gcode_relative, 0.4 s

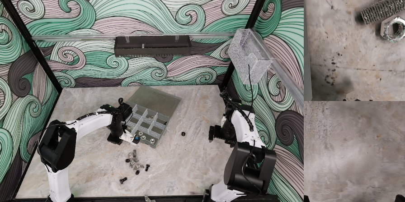R 247 -387 118, -1 1 -100, -30 -95 0, 93. L 304 106 48, -1 1 -100, -95 33 1, 23. Camera -131 -66 881, 65 0 -76, -2 -100 -2

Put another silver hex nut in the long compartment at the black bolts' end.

T2 G91 G1 X0.8 Y-0.1 Z5.0 A0.0 B0.0 C0.0 S0.0
